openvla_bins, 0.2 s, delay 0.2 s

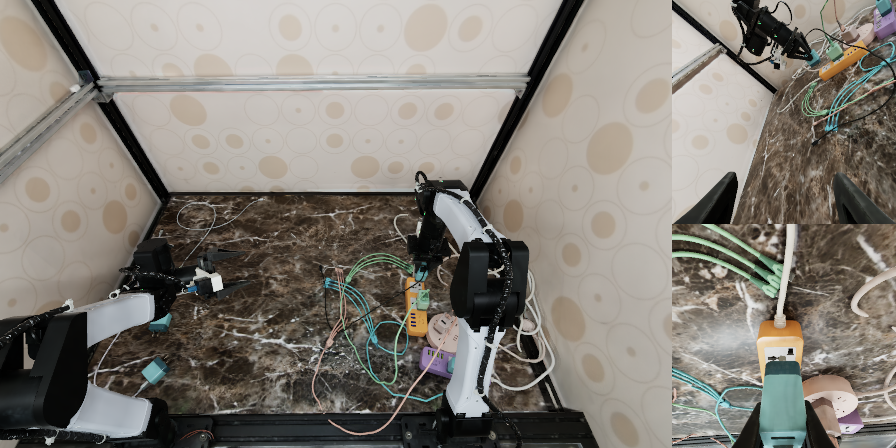R 231 120 805, -1 78 63, 99 8 -8, 26. L -226 106 718, 95 -15 28, 12 98 12, 68. Camera 798, 0 -64 -77

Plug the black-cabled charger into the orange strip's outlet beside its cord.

128 128 128 128 128 128 0 128 128 128 128 128 128 188
